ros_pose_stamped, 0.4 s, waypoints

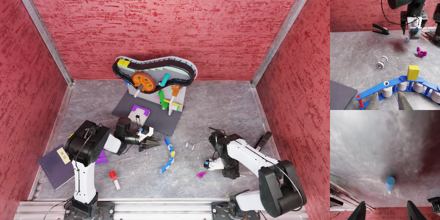R 159 -319 54, -10 -42 -90, 98 -18 -3, 52. L 294 24 77, -5 -99 -16, -100 5 2, 26. Camera -132 21 962, 57 -3 -82, -1 -100 3
right_pose: {position: {x: 0.1588, y: -0.3193, z: 0.0544}, orientation: {x: 0.748, y: 0.627, z: -0.176, w: 0.131}}
right_gripper: {position: 0.0521}
left_pose: {position: {x: 0.2945, y: 0.0238, z: 0.0768}, orientation: {x: 0.529, y: -0.548, z: 0.443, w: 0.473}}
left_gripper: {position: 0.0256}

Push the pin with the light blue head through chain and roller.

right_pose: {position: {x: 0.1604, y: -0.3332, z: 0.0169}, orientation: {x: 0.748, y: 0.627, z: -0.167, w: 0.141}}
right_gripper: {position: 0.0524}
left_pose: {position: {x: 0.2944, y: 0.0238, z: 0.0766}, orientation: {x: 0.529, y: -0.548, z: 0.443, w: 0.473}}
left_gripper: {position: 0.0249}
